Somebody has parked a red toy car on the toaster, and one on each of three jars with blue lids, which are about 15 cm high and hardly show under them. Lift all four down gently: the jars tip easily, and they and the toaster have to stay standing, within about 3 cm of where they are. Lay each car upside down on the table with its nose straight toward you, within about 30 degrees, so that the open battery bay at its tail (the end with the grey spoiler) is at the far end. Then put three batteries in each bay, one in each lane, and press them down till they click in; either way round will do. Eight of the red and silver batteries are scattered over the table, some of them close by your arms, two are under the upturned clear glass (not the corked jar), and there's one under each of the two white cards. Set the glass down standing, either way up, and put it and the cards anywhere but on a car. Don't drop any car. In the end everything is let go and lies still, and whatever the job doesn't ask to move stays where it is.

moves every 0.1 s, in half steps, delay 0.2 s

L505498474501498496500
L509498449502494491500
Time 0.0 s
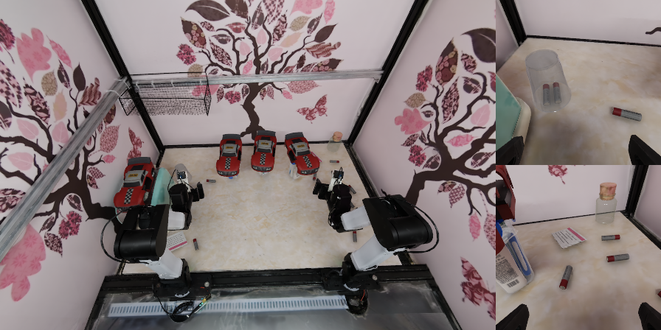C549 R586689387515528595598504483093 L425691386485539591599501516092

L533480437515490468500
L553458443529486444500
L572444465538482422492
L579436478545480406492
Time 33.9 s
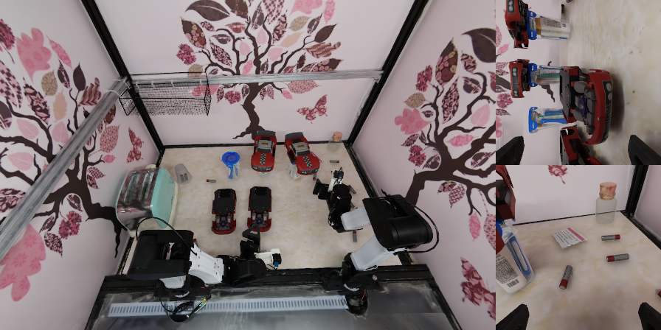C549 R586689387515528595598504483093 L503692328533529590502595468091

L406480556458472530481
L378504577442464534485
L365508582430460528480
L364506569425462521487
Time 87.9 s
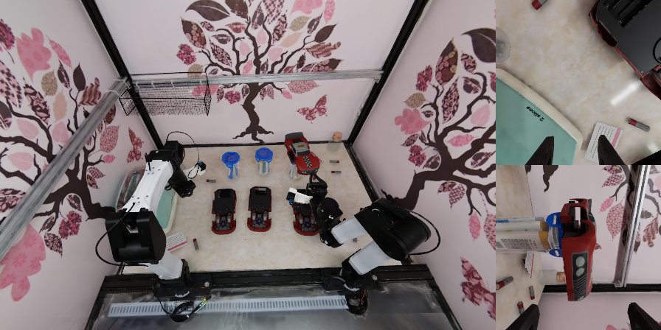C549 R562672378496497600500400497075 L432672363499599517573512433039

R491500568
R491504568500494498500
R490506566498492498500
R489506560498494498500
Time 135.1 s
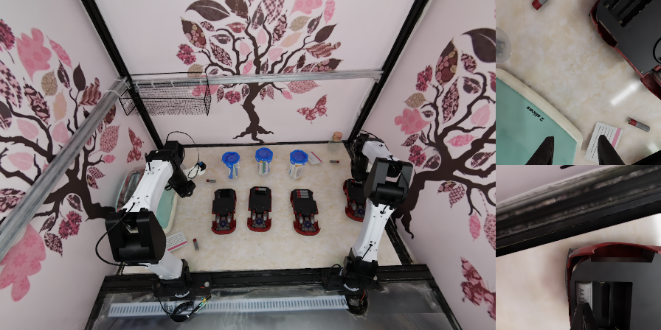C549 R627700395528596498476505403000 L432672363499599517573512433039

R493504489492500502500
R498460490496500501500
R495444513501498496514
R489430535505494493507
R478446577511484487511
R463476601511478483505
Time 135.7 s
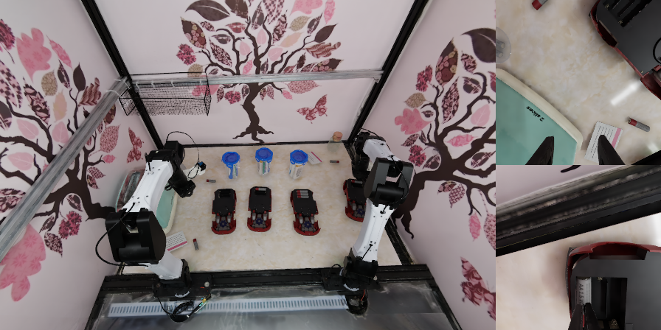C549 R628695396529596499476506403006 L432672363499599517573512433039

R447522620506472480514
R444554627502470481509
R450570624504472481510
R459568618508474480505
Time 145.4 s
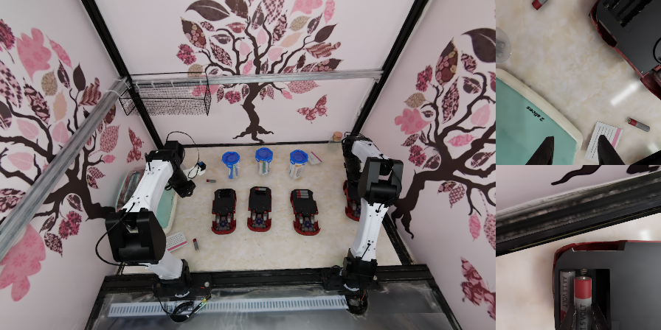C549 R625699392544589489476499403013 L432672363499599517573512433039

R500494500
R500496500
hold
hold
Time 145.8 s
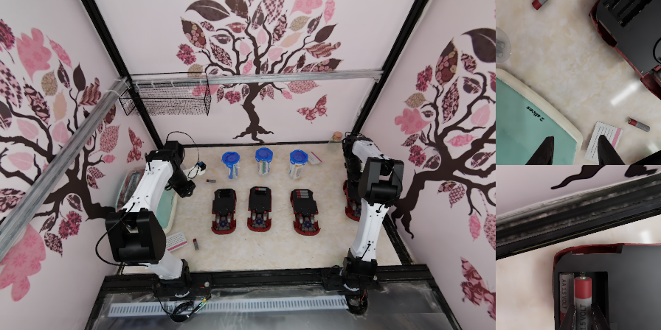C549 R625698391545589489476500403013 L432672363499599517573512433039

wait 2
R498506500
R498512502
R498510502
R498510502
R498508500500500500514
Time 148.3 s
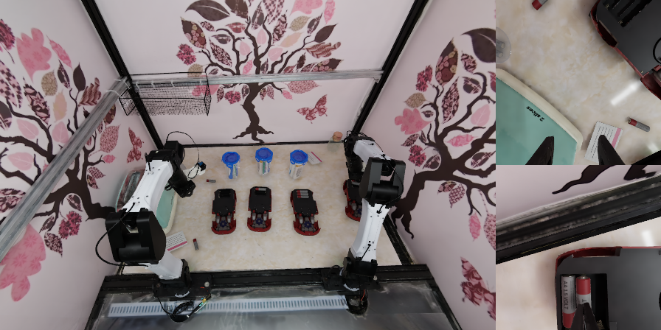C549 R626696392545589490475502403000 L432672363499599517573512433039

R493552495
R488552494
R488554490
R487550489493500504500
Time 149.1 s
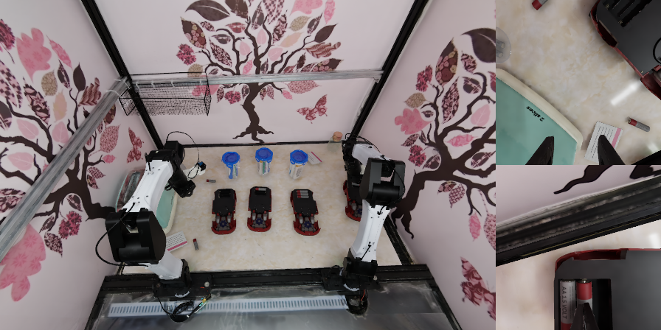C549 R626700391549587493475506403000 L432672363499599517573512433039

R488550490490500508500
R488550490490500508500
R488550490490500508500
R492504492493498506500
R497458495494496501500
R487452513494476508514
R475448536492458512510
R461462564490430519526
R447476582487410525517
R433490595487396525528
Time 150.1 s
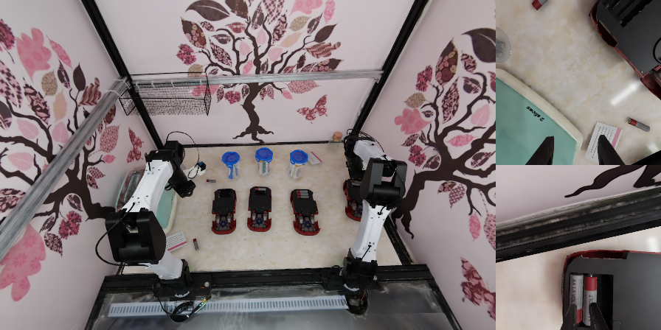C549 R626693394548588496484504401015 L432672363499599517573512433039

R426508599487390523518
R422528599486388520525
R418540602489386515516
R416540603494386512522
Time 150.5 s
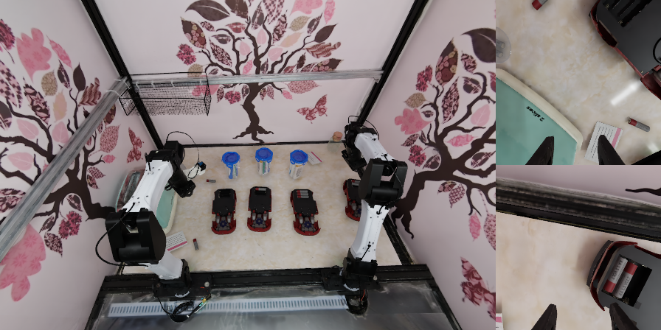C549 R620686406538591513528502404049 L432672363499599517573512433039

R415534605502384510514
R413532606508384506517
R413534606511384504510
R408538603516384498511
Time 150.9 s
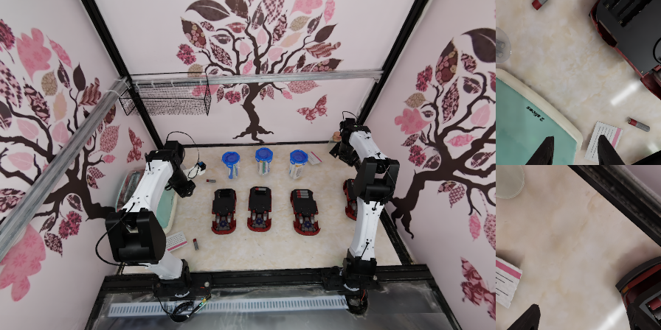C549 R610689418524594526571501430076 L432672363499599517573512433039

R406542601518384498507
R405544595521388495506
R406542593523390495500
R414540581523404495500
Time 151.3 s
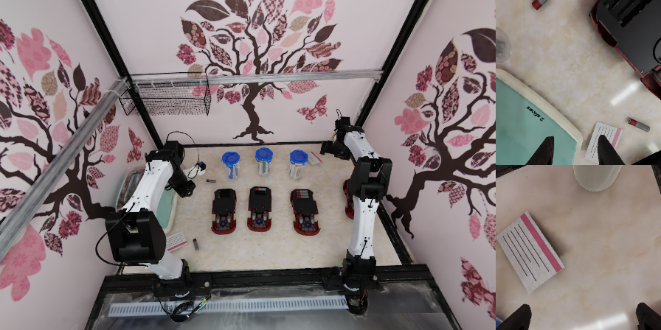C549 R601692429508592538596502473089 L432672363499599517573512433039

R420536571524416497500
R435532556518438500500
R447528545515454503500
R459522536511468504500
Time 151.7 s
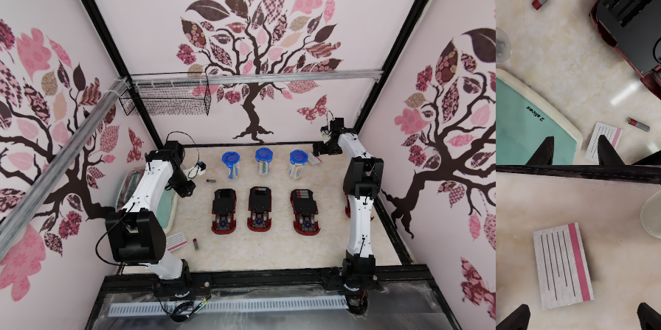C549 R593697438495589545599499514091 L432672363499599517573512433039

R467520526510478506500
R470518523508484506500
R469520519506486507500
R471522517504488507500
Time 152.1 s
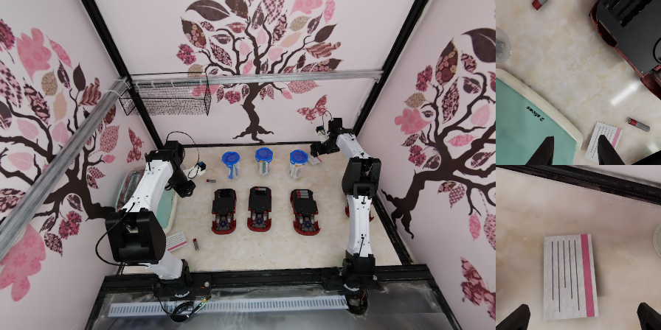C549 R590697441491588547597496525091 L432672363499599517573512433039

R471522517504488507500
R475520516504490507500
R482514512503494505500
R492502508
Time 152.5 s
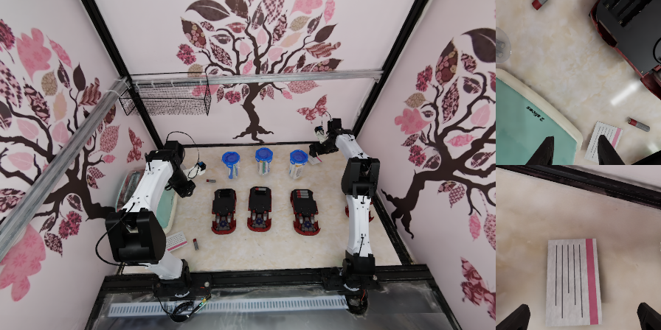C549 R588699442488587548596498528091 L432672363499599517573512433039

R499492506
R501494504
R502496500
hold
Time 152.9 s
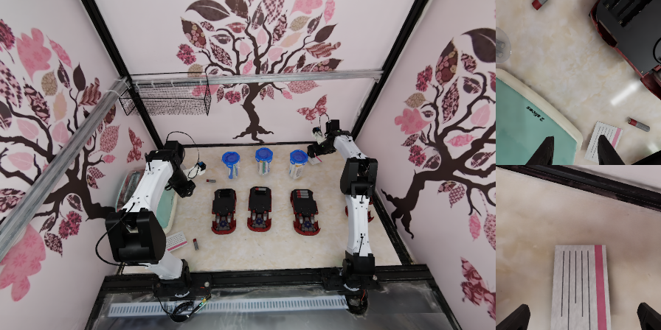C549 R587700443485586549595499531091 L432672363499599517573512433039

R503500497
R503502495
R503502495
R503502495
R503502495
R503502495
R503502495
hold
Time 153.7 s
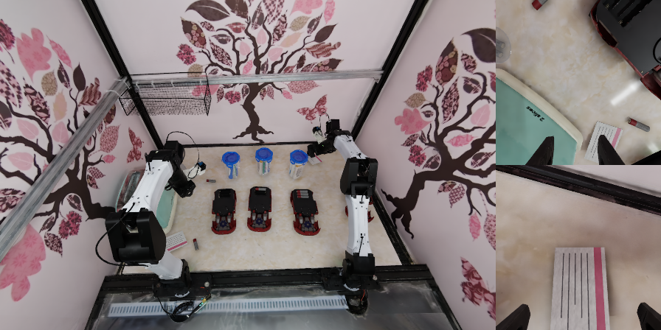C549 R586700443485586549595499531091 L432672364499599517573512433039

R502496500
R502494500
R502494500
R502494500
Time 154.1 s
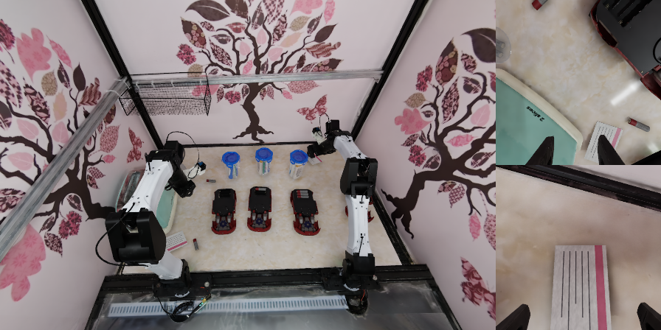C549 R587701443485586549595499531091 L432672364499599517573512433039

R499512504
R496528511504502499500
R494548510
R494566508
R493560506500502502500
R492548508
R492534510
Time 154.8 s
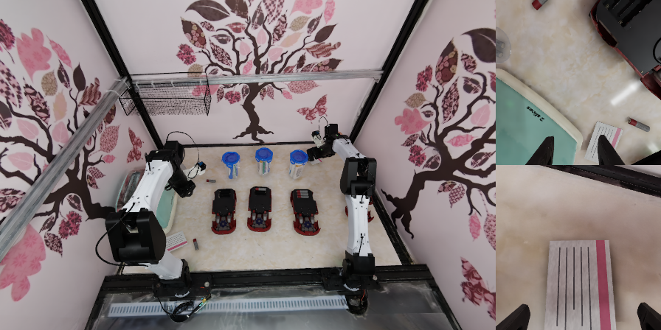C549 R587707442486587548595499530091 L432672364499599517573512433039

R493534504
R493526504
R493526504
R492524502
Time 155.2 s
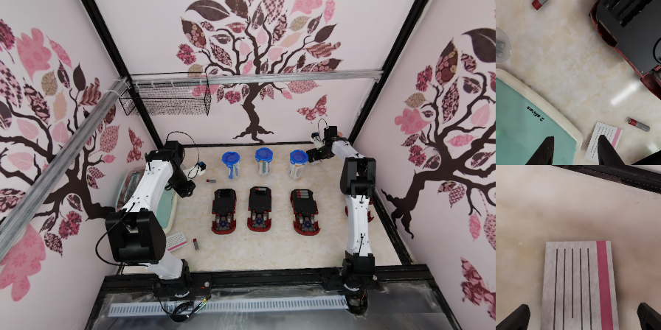C549 R587709443486586550596498530091 L432672364499599517573512433039

R492524502
R492526500
R493524497
R495514497
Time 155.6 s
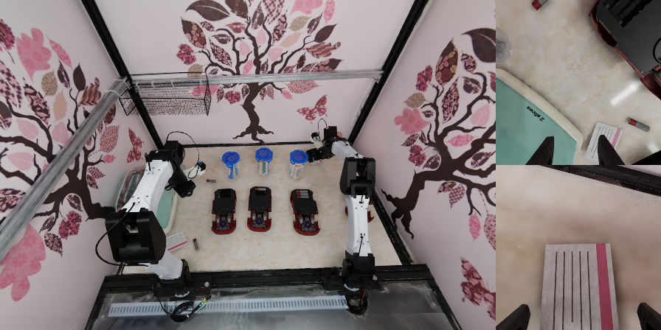C549 R587710444486585550596498529091 L432672364499599517573512433039

hold
R500496502
R500496502
R500496502
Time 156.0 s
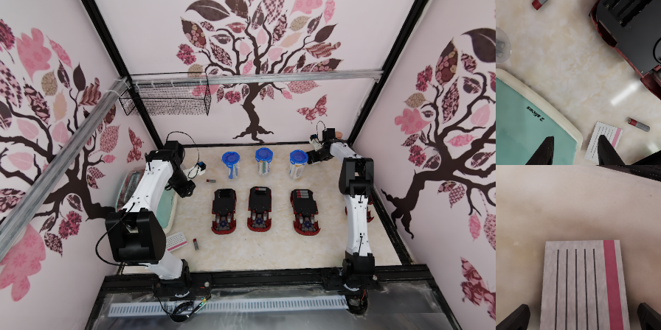C549 R586713443486586549596499529091 L432672364499599517573512433039

R500496502
R500496502
R500496502
R500496502
R500496502
R500496502
R500496502
R500496502
R500496502
R500496502
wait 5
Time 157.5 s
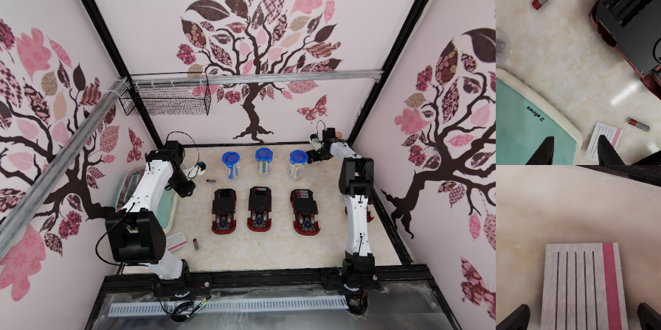C549 R586712443486586549596499529091 L432672364499599517573512433039

R502500498498500498468
R502502498498500498468
R502502498498500498482
R501506496498500498493
R501506496498500498493
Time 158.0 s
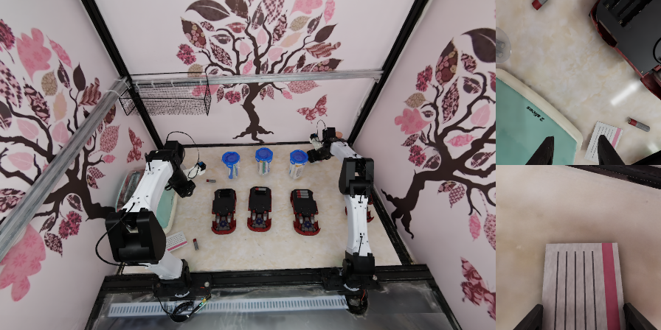C549 R586711444486586549596499529066 L432672364499599517573512433039

R500504498500500500493
R499482496
R500462492498500500490
R505440497502498502490
R512420499508496500490
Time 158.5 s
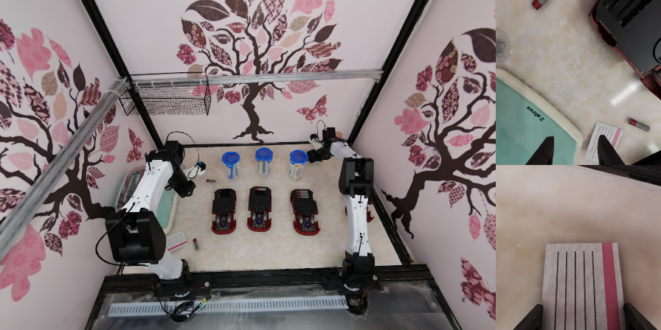C549 R586712443486586549596499529066 L432672364499599517573512433039

R545418492521494501504
R577420479528492504500
R615420464534496505490
R636418467542496505490
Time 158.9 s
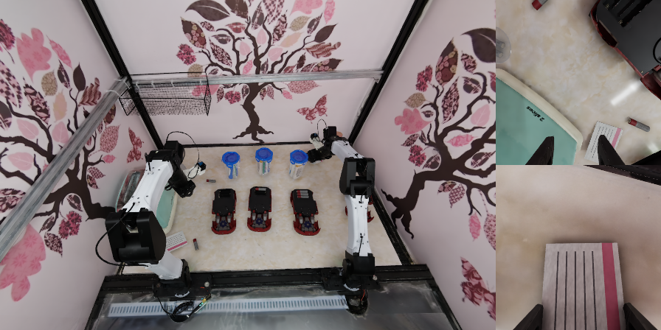C549 R587710440484587547595501531066 L432672364499599517573512433039

R618436476542496503490
R588456482539494501504
R552480496533492499500
R523496501526492498490
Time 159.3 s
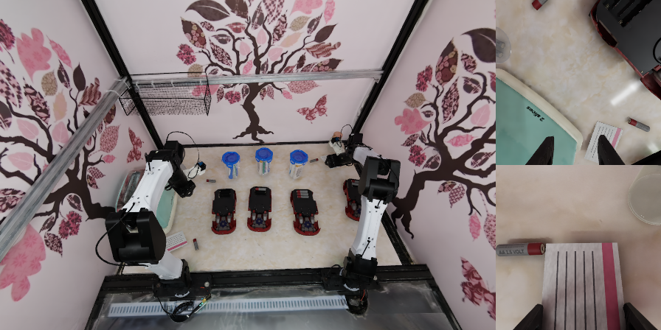C549 R610708431483582555596502527066 L432672364499599517573512433039

R508494508522492499490
R504500509518494498490
R502498510514494499504
R503504505510496500500
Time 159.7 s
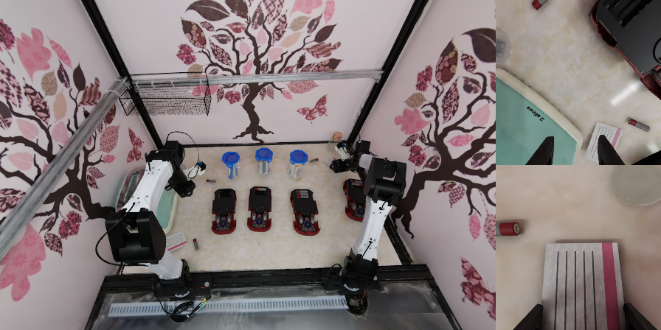C549 R614712429482578560596501528066 L432672364499599517573512433039

R502506502506496501490
R502510498
R501510496
R501506496502498502504
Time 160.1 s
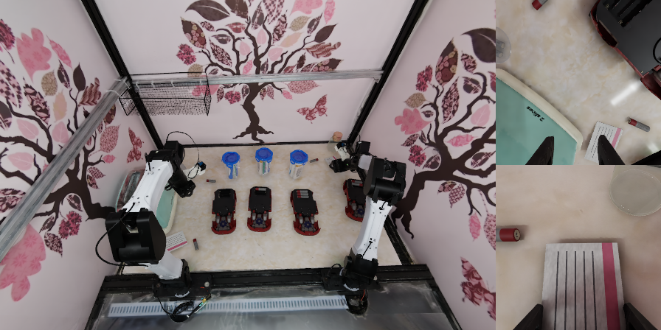C549 R614712430481575563596499529066 L432672364499599517573512433039

R501504496502498502517
R501504496502498502517
R501504496502500502512
hold
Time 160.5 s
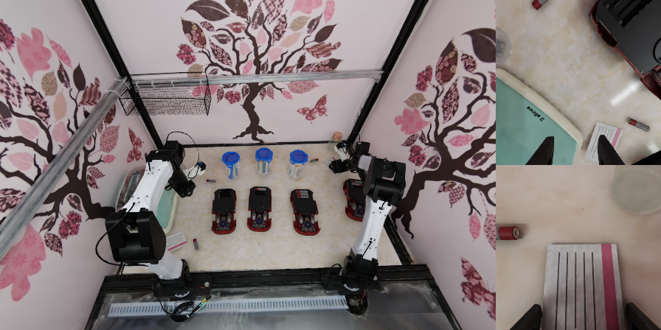C549 R614713430481575563595499530076 L432672364499599517573512433039

hold
R500492502
R500494502
R500494500
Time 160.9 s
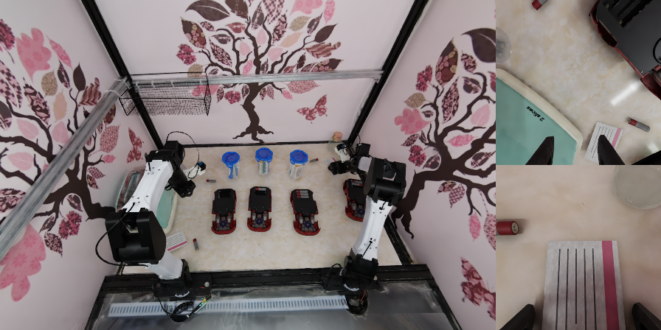C549 R614714430480575563595500530082 L432672364499599517573512433039

R500496500
R500496500
R500496500
R500496500
R500496500
R500496500
R500496500
R502496500
R502494502
R500494502
R500494502
R500494502
R500494502
R500494502
R500494502
R500494502
R500494502
R502494502
R502494502
R500496502
R500496502
R500496502
R502496502
R501480496495504503500
R500462490489510507500
R492448492479532515489
R485444495470552523489
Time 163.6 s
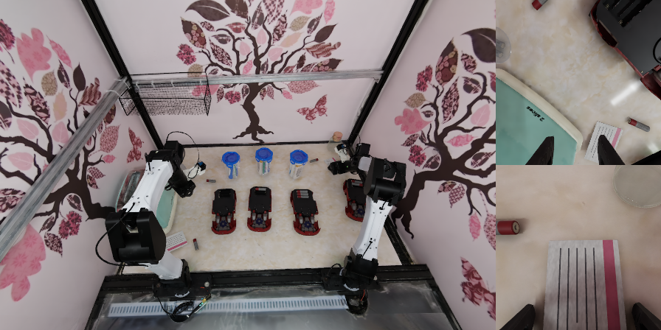C549 R614713429480576562596501529082 L432672364499599517573512433039

R469454501466572530479
R449472499460584533485
R434492496458594534480
R434502496458600532488
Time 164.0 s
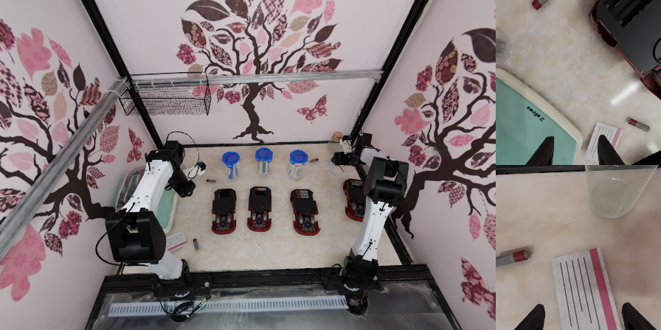C549 R613702431487580559599513505061 L432672364499599517573512433039

R440516497459604530484
R443538494459606526489
R446572489458606524488
R447592483457604520493
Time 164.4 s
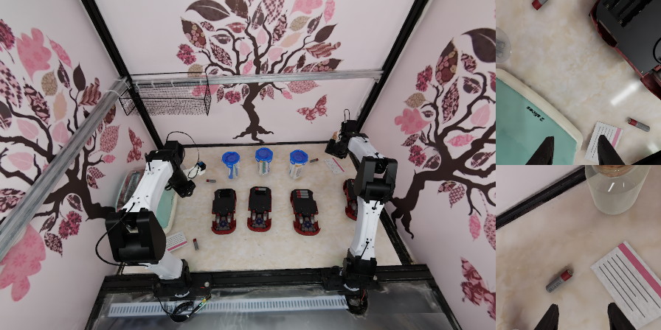C549 R600691436497585553589527462039 L432672364499599517573512433039

R455596483464590514495
R464588486471578509500
R480578486478556503500
R490568492483540498500
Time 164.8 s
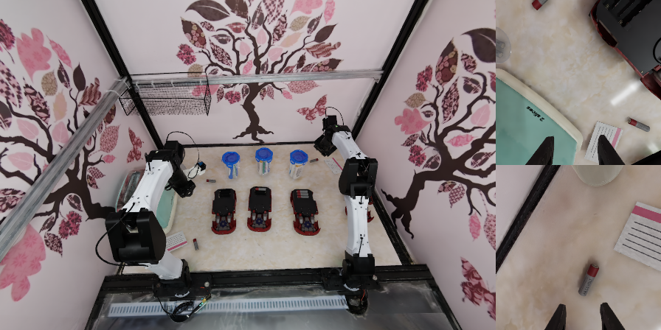C549 R589695439507591542560530426029 L432672364499599517573512433039

R499562488485524495500
R503558485486514493500
R504558481484506493500
R503558485486504493500
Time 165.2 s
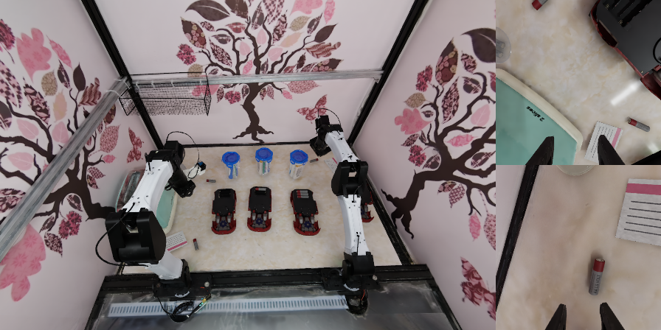C549 R586697440512592538544530415029 L432672364499599517573512433039

R501554485486502493500
R501554487486502493500
R499552488487500495500
R498540490491500496500
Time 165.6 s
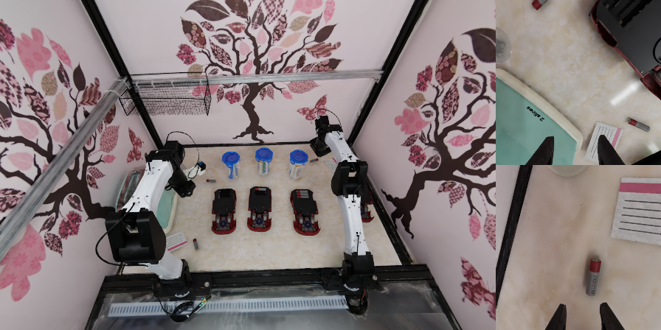C549 R587698440513592536542528414029 L432672364499599517573512433039

R499514496
R500494502
R501486506
R501486506
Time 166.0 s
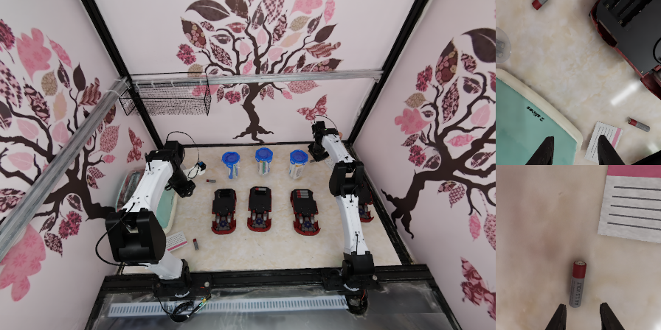C549 R587706437515594530542521412029 L432672364499599517573512433039

R501486506
R501488504
R500486502
R500486502
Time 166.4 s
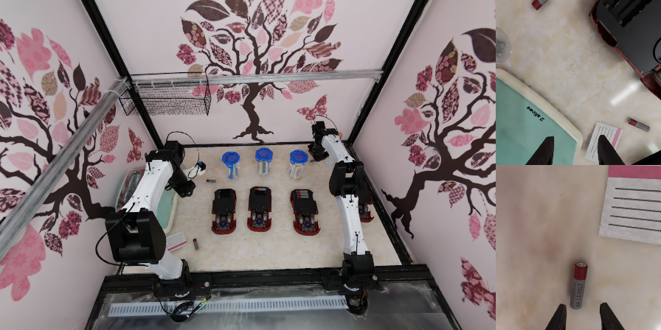C549 R587706438515594531542522412029 L432672364499599517573512433039

R500484502
R500482502
R500482502
R500486502
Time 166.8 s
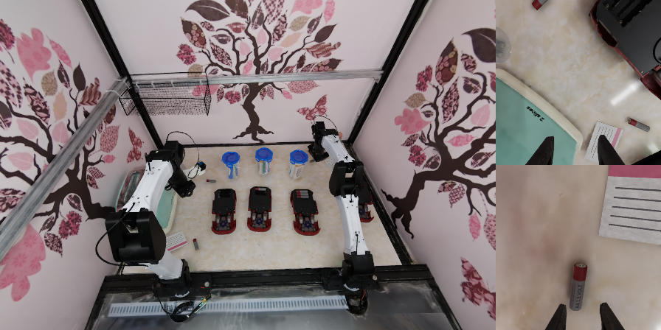C549 R587706438515594531542522412029 L432672364499599517573512433039

R500494500
hold
R502508500
R500508500
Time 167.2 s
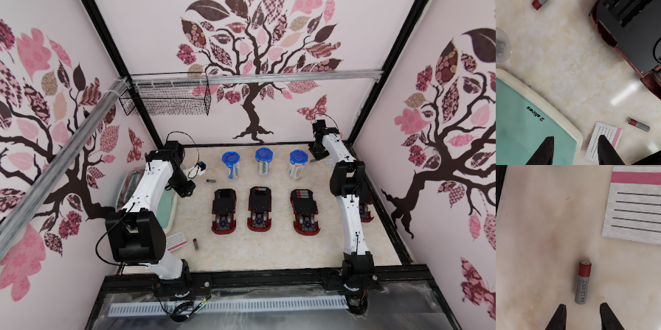C549 R587703438515593532542523412029 L432672364499599517573512433039

R500506500
R501514504
R500524510
R501536512
R500554510
R500576502490498500500
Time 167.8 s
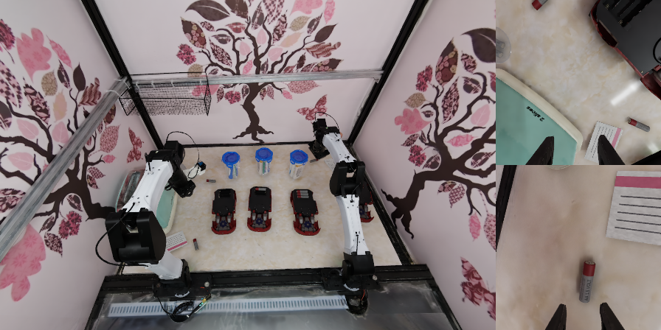C549 R587701440515592535542526413029 L432672364499599517573512433039

R500580502490498500500
R501570504492498500500
R499564504494498499500
R499554504
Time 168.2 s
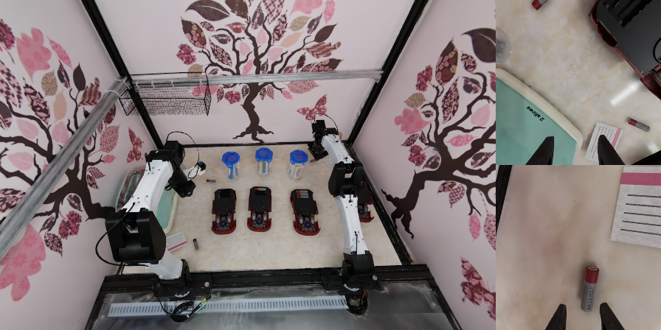C549 R587705440515593534542525413029 L432672364499599517573512433039

R498546502
R500544500
R500544500
R502546498494498499500
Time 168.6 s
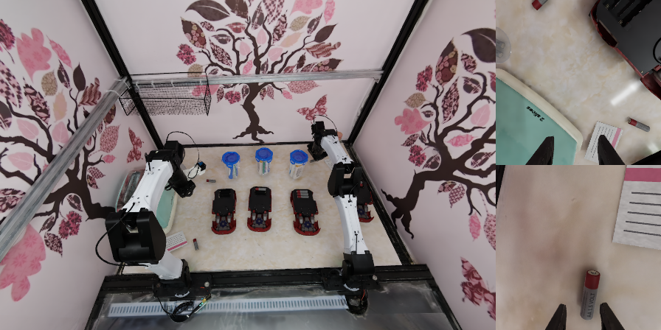C549 R587707441515593534542525413029 L432672364499599517573512433039

R500546498494498499500
R501542496494498499500
R501532494494498499500
R501518496
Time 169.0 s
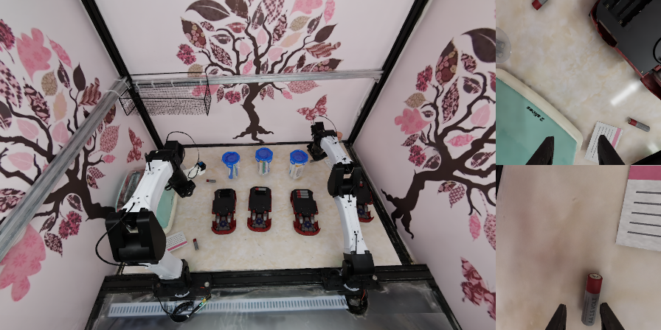C549 R587709442515593534542525413029 L432672364499599517573512433039

hold
R498496502
R498494502
R498494502
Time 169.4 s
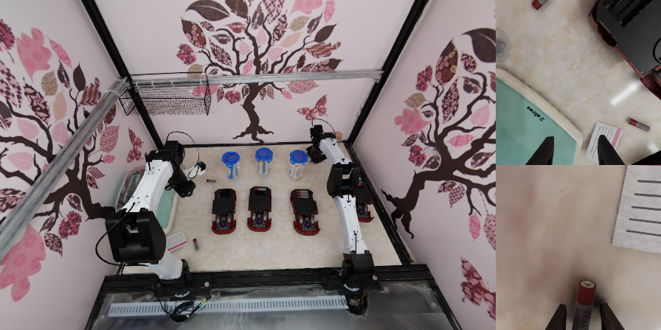C549 R587713441515594531543522413029 L432672364499599517573512433039

R498494500
R500494500
hold
hold
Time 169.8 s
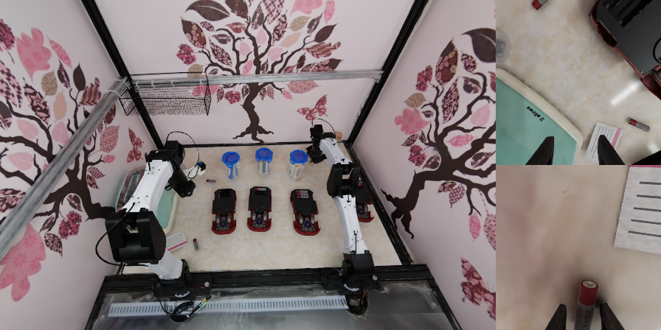C549 R587713441515594532543523413029 L432672364499599517573512433039

R500500500500500500493
R500502500500500500493
R500502500500500500474
R500502500500500500477
R500504500500500500488
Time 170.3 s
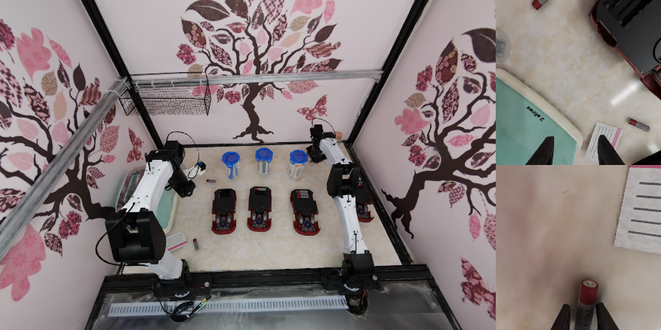C549 R587713441515593532543523413018 L432672364499599517573512433039

R500504500500500500488
R500504500500500500488
R500480490498500500490
R501456479496502501490
R515428458494512499490
R527400439492520500490
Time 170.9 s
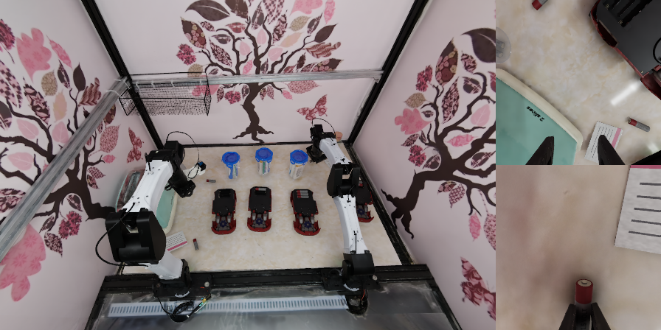C549 R587713441515594532543523413013 L432672364499599517573512433039

R552380412492536500490
R578368399495548497490
R599380384495556495490
R608400377492558494490
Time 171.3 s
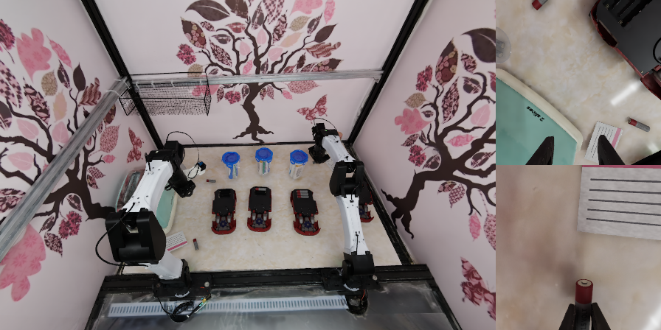C549 R589706431516596523537515408013 L432672364499599517573512433039

R605424372490558494490
R602438369487556495490
R598446369488554494490
R597448374490554492490
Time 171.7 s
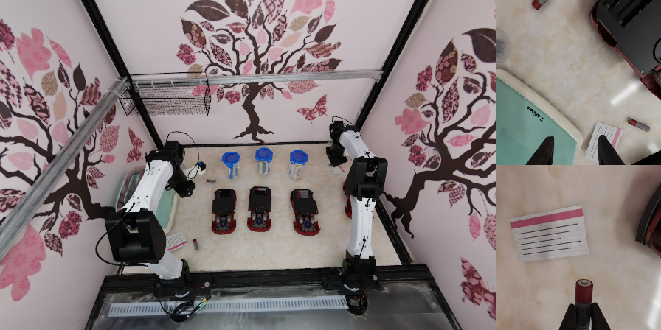C549 R605694414522597511511509401013 L432672364499599517573512433039

R582462389492546492490
R569476407494540491490
R548492432496528493490
R534502451499520494490
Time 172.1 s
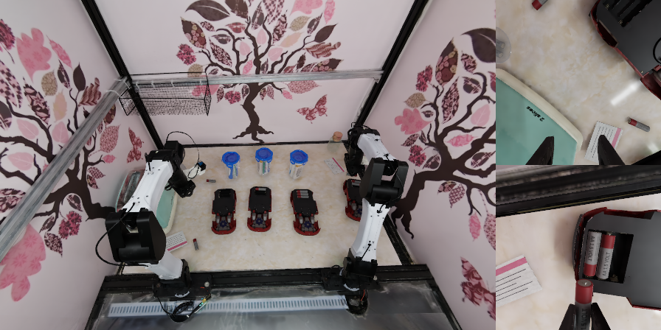C549 R619691397524597499487502401013 L432672364499599517573512433039

R523506474503514493490
R517506484506510492490
R514502489506508492490
R511500487505508493490
